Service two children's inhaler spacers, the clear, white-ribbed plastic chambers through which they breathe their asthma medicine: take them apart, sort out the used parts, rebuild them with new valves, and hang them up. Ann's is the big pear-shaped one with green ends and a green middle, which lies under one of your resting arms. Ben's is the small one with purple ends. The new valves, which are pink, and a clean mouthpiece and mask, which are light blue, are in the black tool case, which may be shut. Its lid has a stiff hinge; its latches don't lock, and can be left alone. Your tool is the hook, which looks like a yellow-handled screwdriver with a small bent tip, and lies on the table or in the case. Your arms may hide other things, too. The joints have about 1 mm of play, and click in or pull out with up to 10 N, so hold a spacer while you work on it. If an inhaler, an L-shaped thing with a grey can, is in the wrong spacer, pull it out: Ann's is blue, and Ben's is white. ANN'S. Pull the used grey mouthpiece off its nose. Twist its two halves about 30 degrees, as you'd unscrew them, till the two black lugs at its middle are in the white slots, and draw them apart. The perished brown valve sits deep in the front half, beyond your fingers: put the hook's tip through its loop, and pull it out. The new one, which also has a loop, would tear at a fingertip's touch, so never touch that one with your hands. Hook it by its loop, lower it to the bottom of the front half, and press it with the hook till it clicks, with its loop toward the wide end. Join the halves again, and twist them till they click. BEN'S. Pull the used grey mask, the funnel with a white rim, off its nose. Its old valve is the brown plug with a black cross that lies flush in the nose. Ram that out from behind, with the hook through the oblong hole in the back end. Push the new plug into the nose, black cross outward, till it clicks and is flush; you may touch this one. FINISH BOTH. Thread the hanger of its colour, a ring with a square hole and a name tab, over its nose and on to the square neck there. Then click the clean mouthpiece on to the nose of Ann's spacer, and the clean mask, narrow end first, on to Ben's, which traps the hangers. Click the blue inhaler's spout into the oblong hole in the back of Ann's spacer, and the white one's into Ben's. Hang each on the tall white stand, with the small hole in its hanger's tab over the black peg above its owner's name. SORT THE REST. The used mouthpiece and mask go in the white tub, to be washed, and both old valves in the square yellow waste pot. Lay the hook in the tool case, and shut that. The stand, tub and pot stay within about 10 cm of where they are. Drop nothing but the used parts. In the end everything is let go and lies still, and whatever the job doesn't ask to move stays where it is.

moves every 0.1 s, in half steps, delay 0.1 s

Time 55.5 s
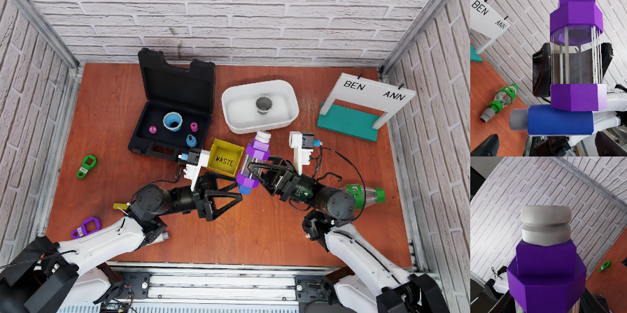C570 R506648303411472536499581559046 L504662290597488519501419441088

L520486512
L518486511
L513488508
L509490508
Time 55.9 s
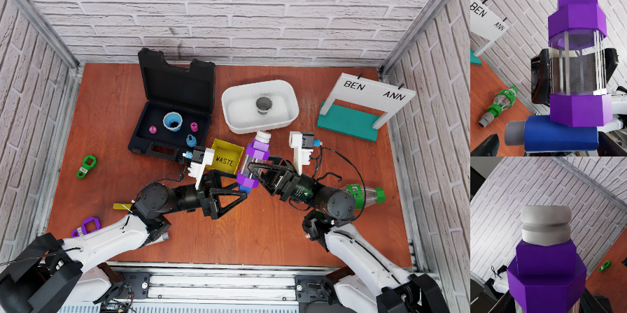C570 R506648303411472536499581559046 L506662291597488519501419441088

L505490507
L505488507
L505488507
L505488507
L503490505
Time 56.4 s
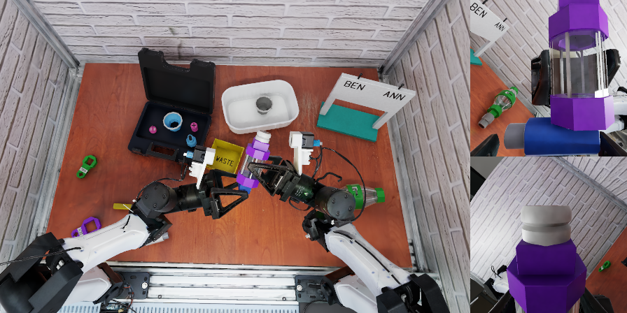C570 R506648303411472536499581559046 L506661291597487519501420440088

L502496502
hold
hold
hold
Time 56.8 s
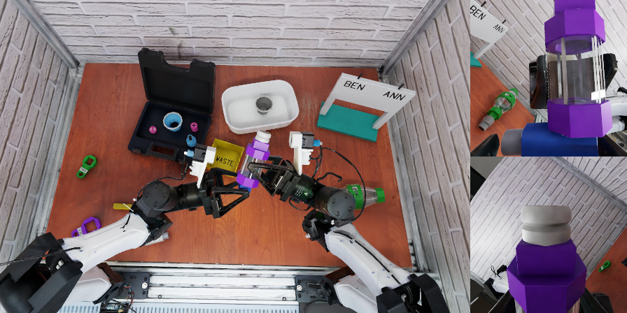C570 R506648303411472536499581559046 L507661292597487519501420440088

hold
L500498500500500498460
L500500500500500498460
L500500500500498498460
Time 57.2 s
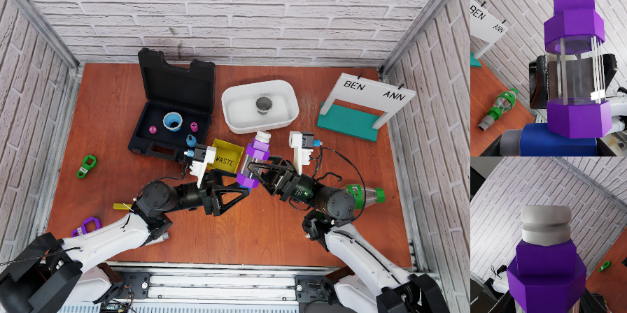C570 R506648303411472537499581559046 L507661292597487519501420439070

L500500500500500500460
L500500500500500500460
R502494502502504502490 L499506496501498506490
R505490505502506502490 L499510492501496514490
R508486510503508505490 L502516486497506504490
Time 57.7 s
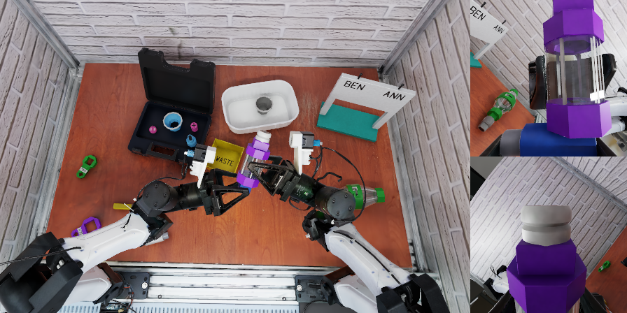C570 R506649303411472537499581559046 L507661292597488520503421439070

R512482512505510505490 L506518479490520490490
R510480510505510507490 L502524478496512501490
R510480510505510507490 L495526473501502518490
R509478508505510507490 L493528462499504518490
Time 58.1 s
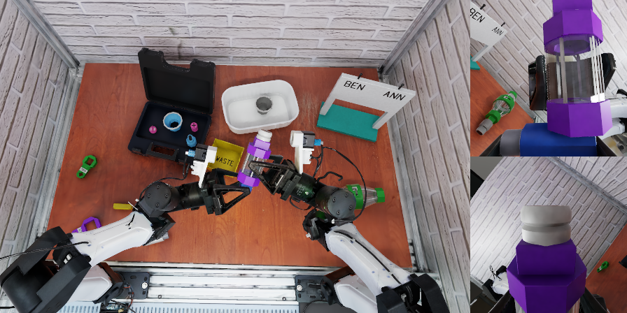C570 R507649304412473538500581558046 L507661292597486520501421439070

R510476510505510507490 L491532460496508509490
R512478514505510505490 L495534459496514501490
R516474521505512507490 L491532460498512500490
R521468528507516507490 L489530461498510500490
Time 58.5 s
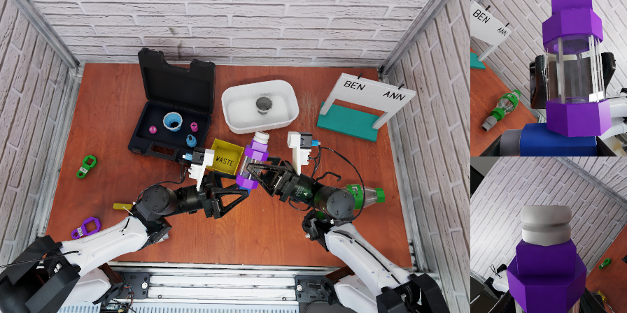C570 R505649302410473535498581558046 L506662291597487522503421439070

R524462535506518509490 L486528463498506500490
R528460538506520509490 L488526467498506502490
R518474524505514507490 L491516480
R508492510501506504490 L492500486
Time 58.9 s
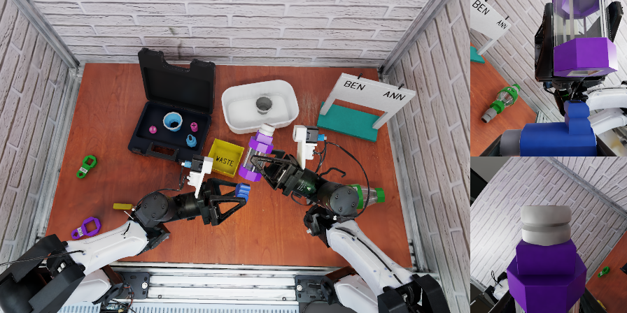C570 R508645306413470538500580560046 L505665287597488521503420440070

R505498507 L494498489
R505498505 L494498489
R505498505 L494498489
R505498505 L494498489
